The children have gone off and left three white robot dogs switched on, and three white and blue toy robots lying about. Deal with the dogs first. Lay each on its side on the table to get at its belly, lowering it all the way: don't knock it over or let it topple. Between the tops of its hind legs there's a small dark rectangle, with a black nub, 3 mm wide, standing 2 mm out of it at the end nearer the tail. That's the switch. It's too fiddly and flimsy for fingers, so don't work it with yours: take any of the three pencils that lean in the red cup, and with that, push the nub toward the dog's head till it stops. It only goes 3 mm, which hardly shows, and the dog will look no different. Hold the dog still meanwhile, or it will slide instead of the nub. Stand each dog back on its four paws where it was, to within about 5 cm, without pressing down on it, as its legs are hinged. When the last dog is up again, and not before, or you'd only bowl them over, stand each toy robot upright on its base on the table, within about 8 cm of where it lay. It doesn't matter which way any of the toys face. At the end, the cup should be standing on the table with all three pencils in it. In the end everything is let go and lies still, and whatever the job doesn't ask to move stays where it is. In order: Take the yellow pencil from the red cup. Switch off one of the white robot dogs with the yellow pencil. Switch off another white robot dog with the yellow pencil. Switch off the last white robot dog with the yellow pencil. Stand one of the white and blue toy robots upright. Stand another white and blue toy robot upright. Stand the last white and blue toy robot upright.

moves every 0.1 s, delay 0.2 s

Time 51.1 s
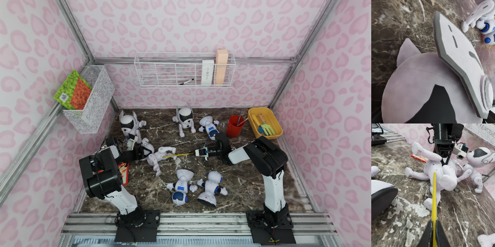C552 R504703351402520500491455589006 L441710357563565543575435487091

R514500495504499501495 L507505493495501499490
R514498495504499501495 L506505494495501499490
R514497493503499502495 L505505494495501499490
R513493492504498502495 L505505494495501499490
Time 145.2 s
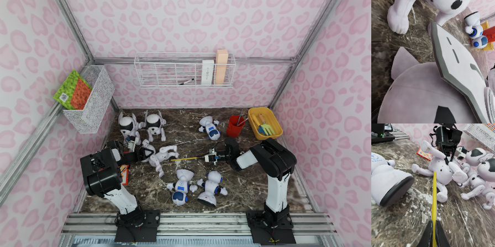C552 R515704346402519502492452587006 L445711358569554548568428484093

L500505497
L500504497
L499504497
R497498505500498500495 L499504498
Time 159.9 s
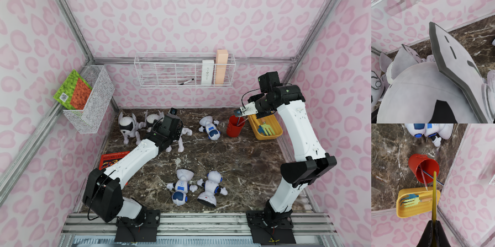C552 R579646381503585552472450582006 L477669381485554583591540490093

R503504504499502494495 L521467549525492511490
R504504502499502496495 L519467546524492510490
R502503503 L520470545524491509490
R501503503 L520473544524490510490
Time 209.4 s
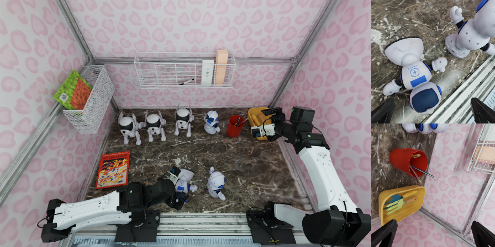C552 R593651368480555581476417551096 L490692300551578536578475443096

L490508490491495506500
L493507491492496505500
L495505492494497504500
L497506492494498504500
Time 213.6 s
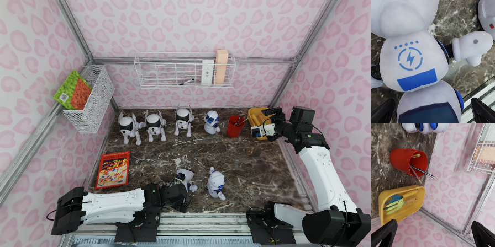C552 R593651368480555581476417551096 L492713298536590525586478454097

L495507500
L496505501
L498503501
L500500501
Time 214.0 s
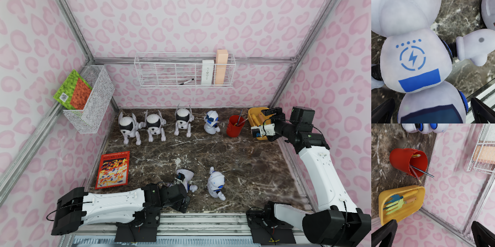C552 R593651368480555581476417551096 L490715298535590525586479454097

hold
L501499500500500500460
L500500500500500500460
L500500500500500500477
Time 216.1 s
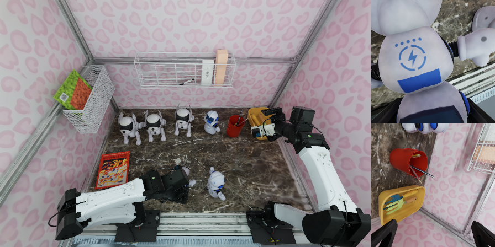C552 R593651368480555581476417551096 L492694297528596504595473484077

L510469496478482497490
L510472497477482496490
L510474498477482495490
L510473499477482494490
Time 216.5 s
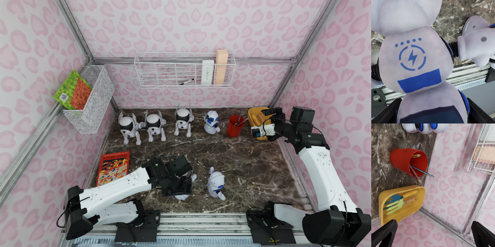C552 R593651368480555581476417551096 L495686298531595493595469505077

L510473499477483493490
L510473500477483491490
L509475501478483490490
L509475502478483489490
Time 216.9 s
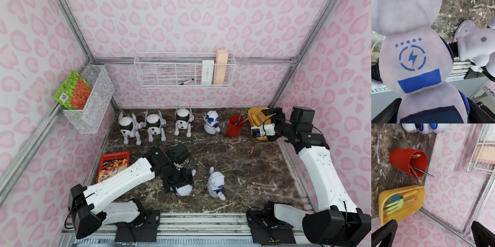C552 R593651368480555581476417551096 L498680301541589480588466532077

L509475502478484488490
L510475504478484487490
L509476504479484485490
L508476505479484484490
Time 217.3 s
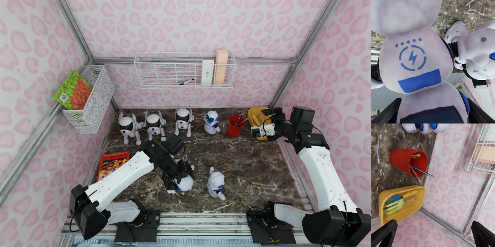C552 R593651368480555581476417551096 L499675305554580474577465554077

L506478505480484482490
L504481504480484481490
L503483503481484481490
L504480504483484479490
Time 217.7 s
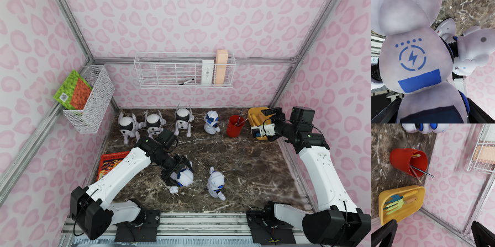C552 R593651368480555581476417551096 L499673309569568474560467573077

L503481505484485478490
L501483506485485476490
L499485506486485476490
L499485506488485475490
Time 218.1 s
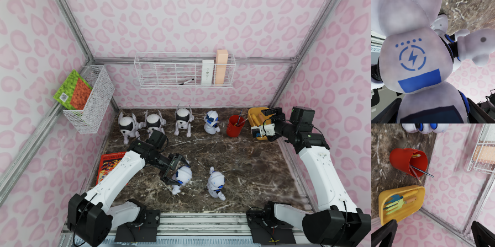C552 R593651368480555581476417551096 L497672312581554479543469585077

L498490505490487477490
L498495504492489479490
L500504502495494485490
L502508500498499490490
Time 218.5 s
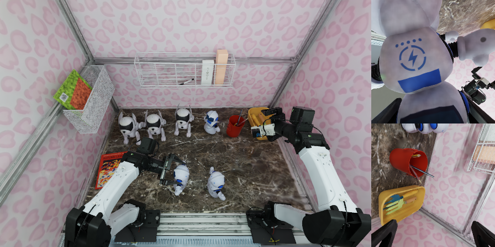C552 R593651368480555581476417551096 L494676314592538492519473594077

L504502500500502492490
L503502500500502493490
L503504498499502494490
L503506497498502494490
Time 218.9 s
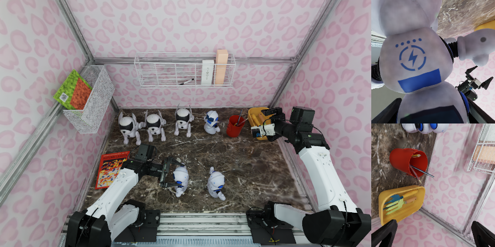C552 R593651368480555581476417551096 L494680314593536494517472594077

L503501497497502494490
L503499497497502494490
L503498497497502494490
L503499496496503495490
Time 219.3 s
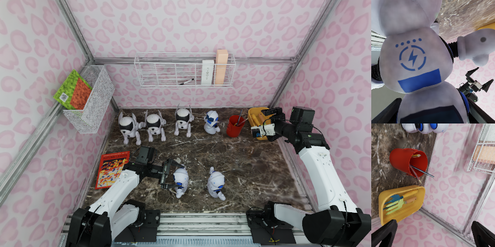C552 R593651368480555581476417551096 L494684314593536494517472595077

L503499495496503495490
L502499495496503495490
L502499494496502495490
L502498494496502495490
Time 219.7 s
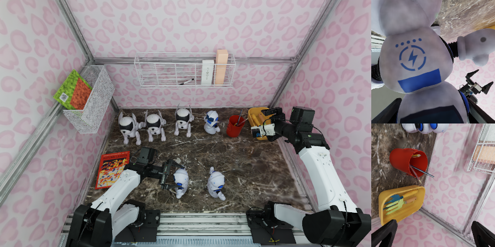C552 R593651368480555581476417551096 L494687314593536493517474595077

L502496495496502495490
L502496495496502495490
L502496495496502496490
L502496495496502496490
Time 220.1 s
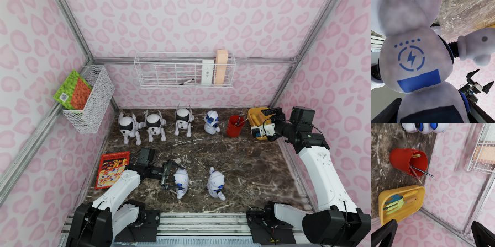C552 R593651368480555581476417551096 L494687314594535493517473595077

L502496495496502496490
L502496495496502496490
L501497496496501497490
L501497497497501498490
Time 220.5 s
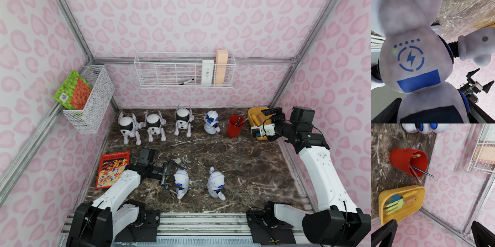C552 R593651368480555581476417551096 L495687313594533492517474595077

L501498498
L500498499
hold
hold
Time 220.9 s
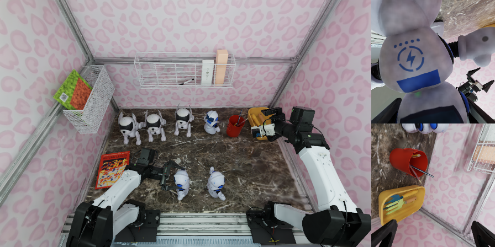C552 R593651368480555581476417551096 L495687312595531490518477596077

hold
hold
L500499502
L500499502
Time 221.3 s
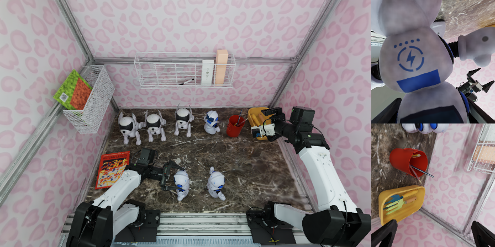C552 R593651368480555581476417551096 L495687312594531490518478596077

L500500502
L500501502
L500502502
L500502502
L500502502501500500521
L500502502501499500521
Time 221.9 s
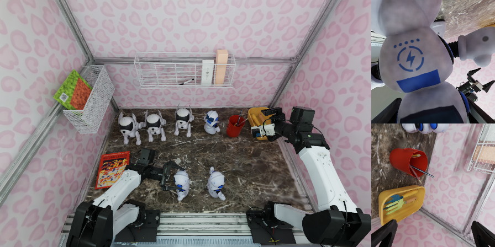C552 R593651368480555581476417551096 L495687312595531490518477596077

L500503502501499501517
L500503502
L499504500
L499504500
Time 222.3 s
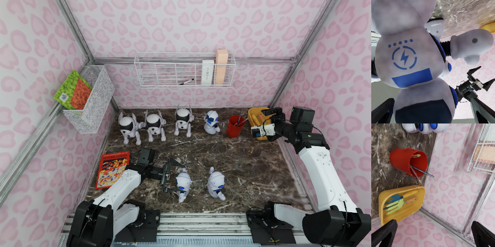C552 R593651368480555581476417551096 L495686312595530490518476595097

L494503499499497501500
L490501498498494500500
L485500498498491500500
L484498497497491500500
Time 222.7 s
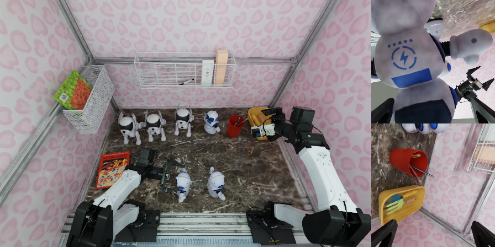C552 R593651368480555581476417551096 L494686313595530492515476596097

L482497497496490499500
L481497496495489499500
L480496495496487499500
L480494493496486499500
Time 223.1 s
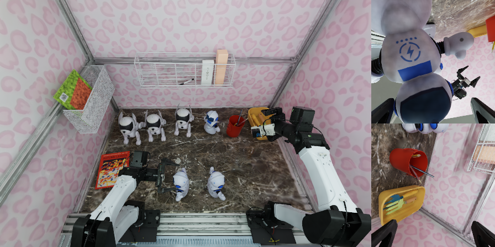C552 R593651368480555581476417551096 L488685314595530506502476597097

L478490495496483499500
L476488497495482499500
L476485499495481499500
L477482501496481500500
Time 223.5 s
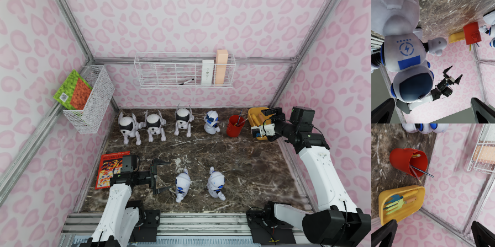C552 R593651368480555581476417551096 L478682316591530529478474594097

L477478501498481501500
L477478501498480501500
L475479504498480502500
L474480505500480503500
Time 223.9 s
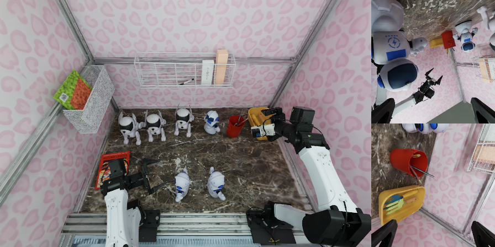C552 R593651368480555581476417551096 L470676319582531548458474587097

L484486502499487502500
L494493498499494502500
L502498496
L502499497
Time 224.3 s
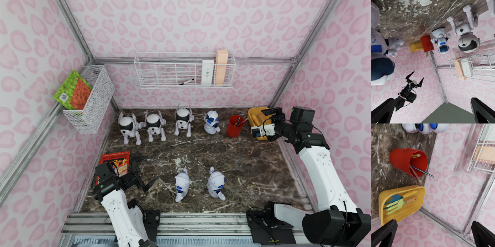C552 R593651368480555581476417551096 L463671321571531563443472578097

L501499497
L501499498
L501499498
hold
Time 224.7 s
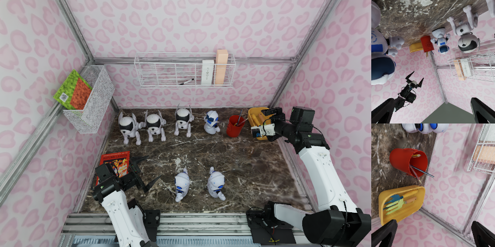C552 R593651368480555581476417551096 L463671321571532563444472578097

hold
hold
hold
hold
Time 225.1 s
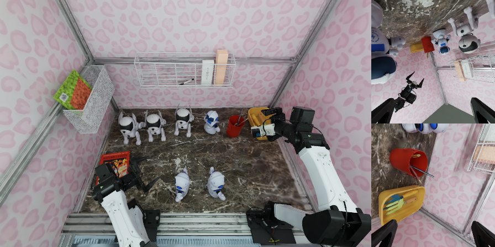C552 R593651368480555581476417551096 L463671320571533563444473578097

hold
hold
hold
hold
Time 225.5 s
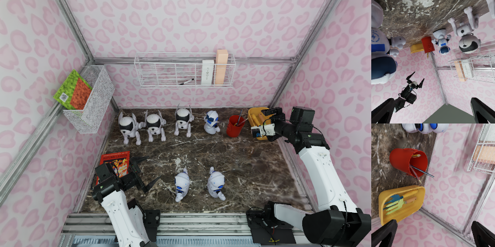C552 R593651368480555581476417551096 L463671320571533563444473578097

hold
hold
hold
hold
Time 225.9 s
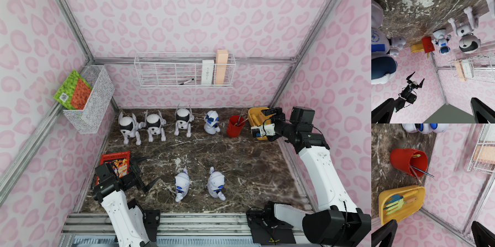C552 R593651368480555581476417551096 L463671320571533563444472578097

hold
hold
hold
hold
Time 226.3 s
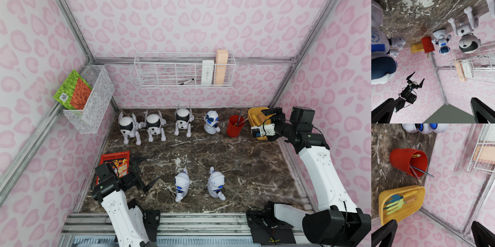C552 R593651368480555581476417551096 L463671320571533562444472578097

done
